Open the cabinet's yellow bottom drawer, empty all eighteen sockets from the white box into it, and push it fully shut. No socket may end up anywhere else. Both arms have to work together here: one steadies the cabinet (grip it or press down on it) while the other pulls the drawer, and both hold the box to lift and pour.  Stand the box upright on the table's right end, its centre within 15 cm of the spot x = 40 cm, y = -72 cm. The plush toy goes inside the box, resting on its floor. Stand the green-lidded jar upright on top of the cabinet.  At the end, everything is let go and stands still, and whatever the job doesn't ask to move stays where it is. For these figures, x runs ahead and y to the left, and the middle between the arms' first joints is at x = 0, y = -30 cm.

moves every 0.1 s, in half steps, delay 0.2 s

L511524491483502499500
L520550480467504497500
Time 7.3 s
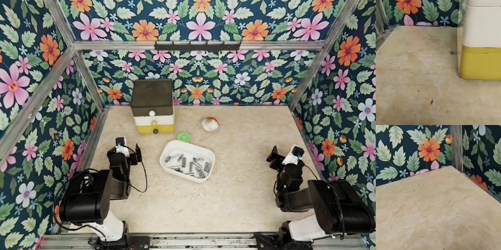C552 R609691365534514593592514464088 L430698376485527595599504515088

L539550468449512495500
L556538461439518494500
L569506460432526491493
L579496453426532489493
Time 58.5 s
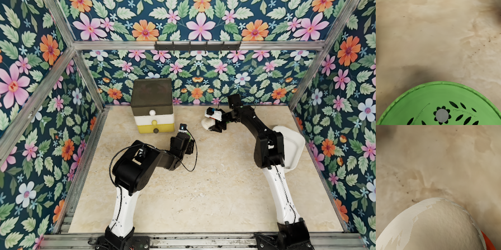C552 R529715424426564522512481597075 L497717398515554583598500483066

R505510492497500495490
R505510492497500495490
R505508492497500495490
R503508493
R503508493
R503506493
R503506493
R503506493
R503504491495500496490 L497498495497500502490
R504500488492500495490 L495494489493500504490
R505486485492500495490 L492468484492500505490
R506474484491500497490 L489444476488498508490
R508450490494500499490 L485404469492498505490
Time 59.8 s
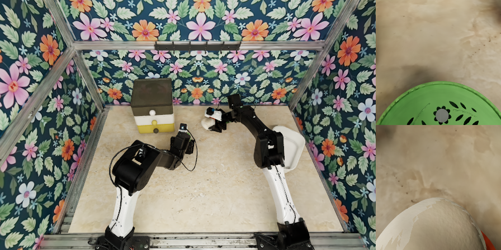C552 R529715423427565522512480597075 L496717398514556581598501483066

R506426498501500502490 L488364470498498501490
R522408498509506503490 L486332475505498497490
R539402494518510505490 L483324478507498496490
R576392467516524502490 L473332477507498496490
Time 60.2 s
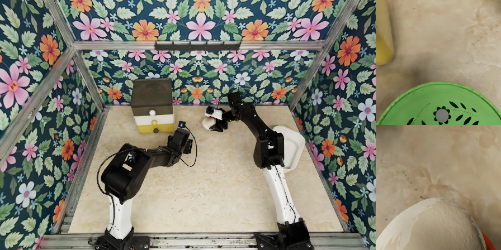C552 R530712421430569519513485598075 L493704392511563577598504482066

R602362462520538501490 L464348473
R633360459519550500490 L450356482
R644362464519556497490 L442358492
R648376464515558497490 L434358512505500497490
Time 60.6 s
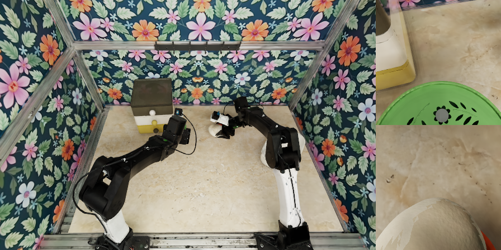C552 R544708405438576522525492596075 L489681390511561578599503483066

R648394459509558496490 L431364523506502494490
R650406460506560494490 L428378547508502495490
R655412459505560492490 L430390565508502495490
R660418463502562492490 L436418589508502495490
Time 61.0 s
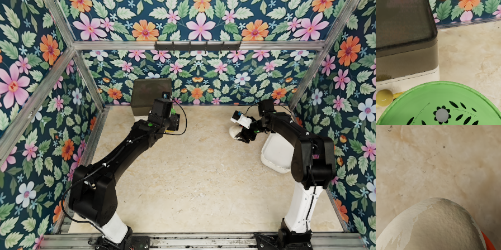C552 R569698394453580537552491585075 L476661395510560579599502486066

R664426463501562490490 L443452606505502497490
R665442472502562489490 L450488618
R666458476504560488490 L458500623503504498490
R643494488510548489490 L471510621508504497490
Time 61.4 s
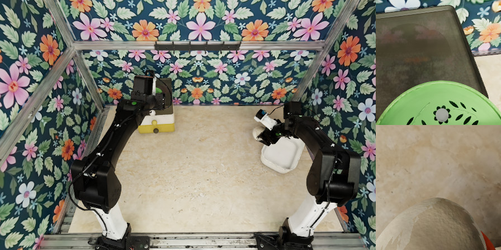C552 R595692387473585545576490564075 L463651412507558581600501490066

R622522497515538490490 L480514616511502498490
R578540509520522494490 L493518593512502497490
R547542524524510496490 L500516577514502496490
R525538539525504498490 L505512552514502496490
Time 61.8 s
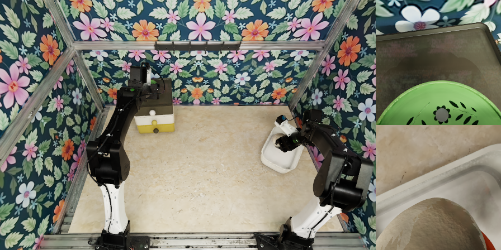C552 R615701379489589543588489546075 L457658431507559581600501491066

R516538540523502499490 L506498546519502497490
R514528536522500500490 L506488534519502497490
R513518535519500500490 L505494526517502496490
R512502533519500500490 L505504518512502497490
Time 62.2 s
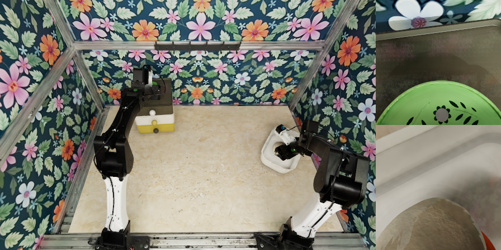C552 R616714378489590543589489545075 L457664436507559580600500491066

R507504526514500503490 L504506514509502499490
R506504517509500503490 L504502509506502498490
R504504514508500505490 L502502506
R502502511506500506514 L502502506
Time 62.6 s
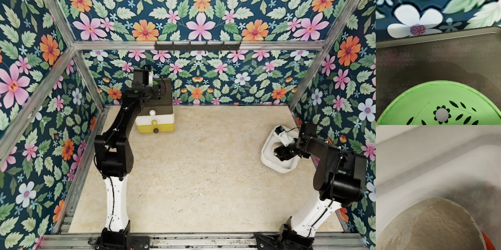C552 R617715380490588547588486544075 L457665437507557582600500491066

R502502511506500506514 L502502506
R501502509506500506511 L502502506
R504492514508500505500 L503502505
R503480519511500502500 L502502503
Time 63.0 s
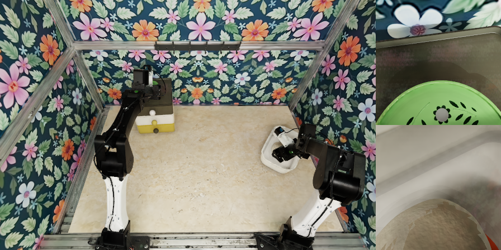C552 R616718379490589545589488545087 L457665437508556582600500491066

R504480517511500502500
R503482515508500502500 L502502499500500500523
R503484512508500502500 L501502497500500500523
R501486509 L501500497500500500519
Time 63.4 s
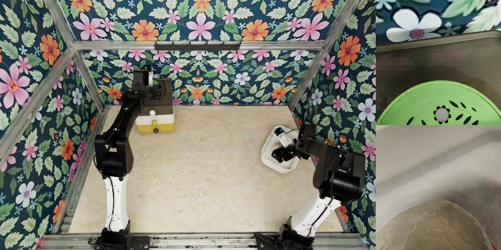C552 R617717380489587547589487545087 L457665438508555583600500490069

R503488508 L500492500
R502490506 L501484502
R502490503 L501484502
R502490503 L501484502
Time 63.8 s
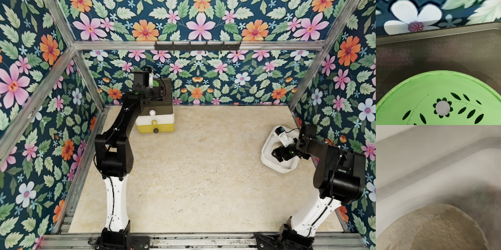C552 R617717381488586549589488544087 L457667438508556582600500490087

R502492503 L501484502
R502492503 L501484502
R502492503 L500486500
R502492503 L500486500
R502494503 L501486502
L500486500
L500486500
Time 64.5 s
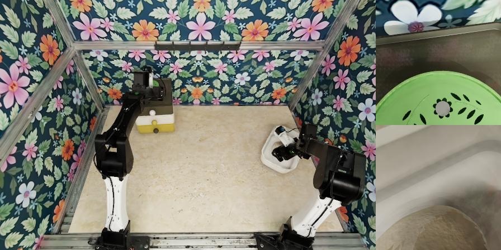C552 R617716382488586550589487544087 L457667438508556582600500490087

L500488500
L500490500
L500490500
L500492500
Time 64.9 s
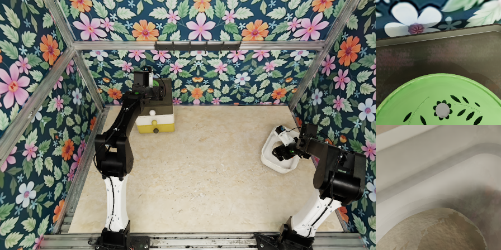C552 R617715382488586550589487544087 L457667438508556583600500490087

L499494498
hold
hold
L500506500
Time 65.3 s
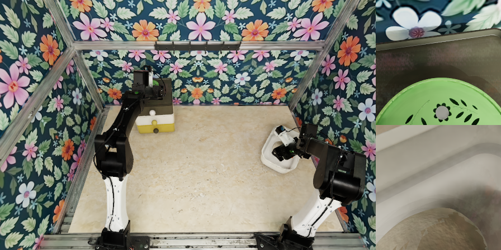C552 R617715382488586550589487544087 L457665438508555583600500490087

L500508500
L500508500
L500510500
L500508500
L500508500
L500508500
L500508500
L500508500
L500508500
R500498496497500499500 L500504493
R497496492496500500500 L499498487
R496484491494500502500 L496484464
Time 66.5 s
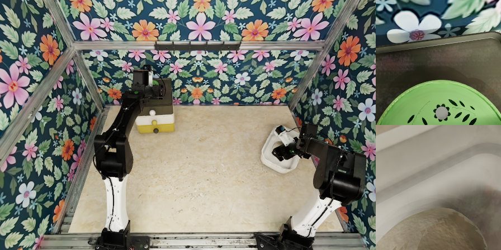C552 R617715382488586550589487544087 L457665438508554584600500490087

R495472489494500502500 L494464447497500499500
R495454489 L490440423
R496446486496500500500 L487424411
R494438483492500503500 L485430400
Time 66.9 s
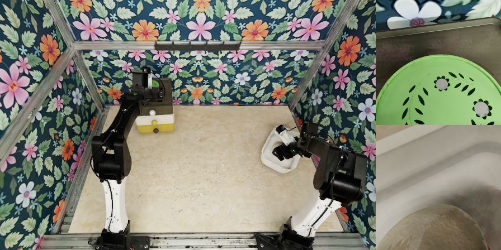C552 R617712381487587548589488544087 L457662432508556583600500490087

R492434481489500502500 L483440401
R494418480489500502500 L492474443
R493404478489500502500 L502506484493500500500
R494402483494500502500 L505524508491500501500
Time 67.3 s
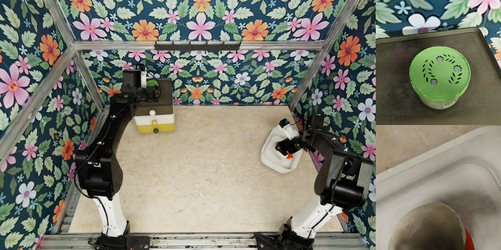C552 R617699381487587548589488544087 L455647417509552585600500490087

R497408488496500500500 L505528511491500501500
R499436491497500499500 L503524512491500501500
R501460497497500499500 L501524509491500501500
R498486494 L501526509491500501500
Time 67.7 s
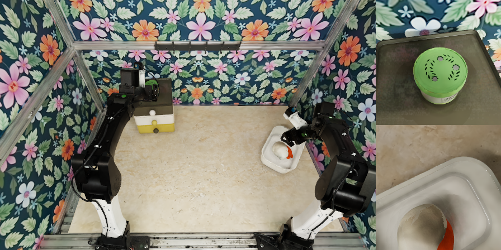C552 R617681383489585551589486544087 L455647417509552585600500490087

R497498492 L503530508491500501500
R498506494 L504530507491500501500
R500506496 L505530508493500500500
R501504497 L502526506494500502500
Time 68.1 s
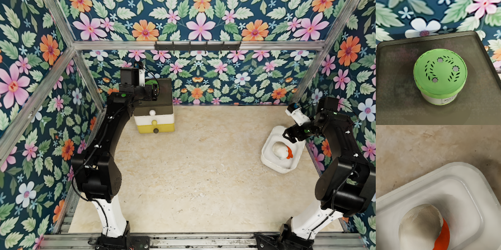C552 R617679382488586550589486544087 L455646417509552585600500490087

R501504497 L499516503
R501504497 L500506500
hold
hold
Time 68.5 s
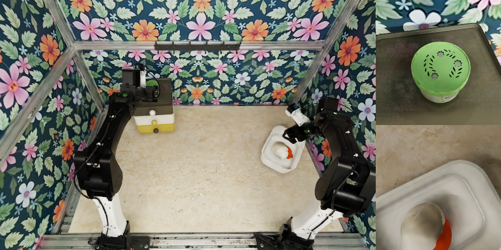C552 R617679382488586550589487544087 L455650418508555583600500490087

hold
hold
hold
hold
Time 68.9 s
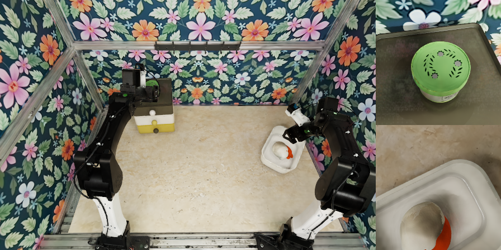C552 R617679382489586549589487544087 L455650418508555583600500490087

hold
hold
hold
hold
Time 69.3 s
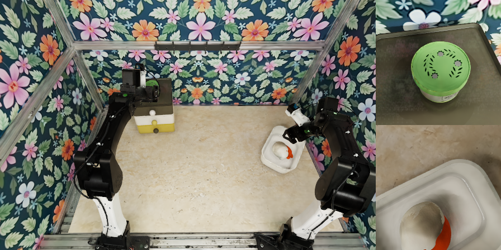C552 R617679382489586549589486544087 L455650418508555583600500490087

hold
hold
hold
hold
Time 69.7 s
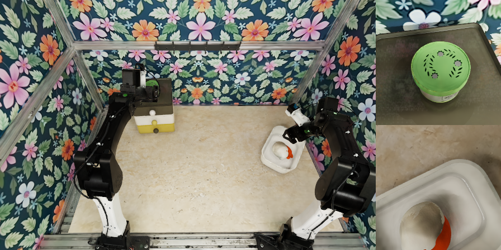C552 R617679382489586549589486544087 L455650418508555583600500490087

done
